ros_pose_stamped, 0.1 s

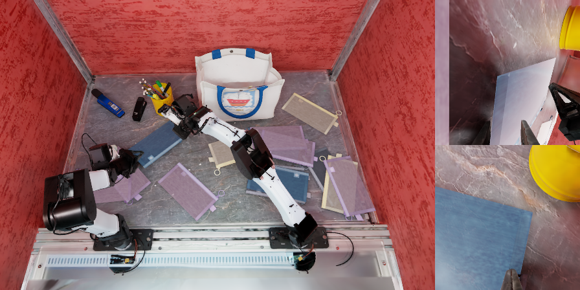R 444 136 18, 29 47 -83, 86 -52 1, 0. L 316 284 22, 65 -43 -62, 52 -34 78, 28. Camera -142 -30 982, 47 0 -88, -1 -100 -1
right_pose: {position: {x: 0.4437, y: 0.1365, z: 0.0178}, orientation: {x: -0.833, y: -0.472, z: -0.254, w: 0.136}}
right_gripper: {position: 0.0000}
left_pose: {position: {x: 0.3156, y: 0.2845, z: 0.0223}, orientation: {x: 0.792, y: 0.430, z: 0.206, w: 0.382}}
left_gripper: {position: 0.0277}

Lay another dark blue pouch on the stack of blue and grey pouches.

right_pose: {position: {x: 0.4381, y: 0.1296, z: 0.0064}, orientation: {x: -0.840, y: -0.474, z: -0.232, w: 0.129}}
left_pose: {position: {x: 0.3165, y: 0.2918, z: 0.0189}, orientation: {x: 0.786, y: 0.437, z: 0.214, w: 0.381}}
left_gripper: {position: 0.0000}
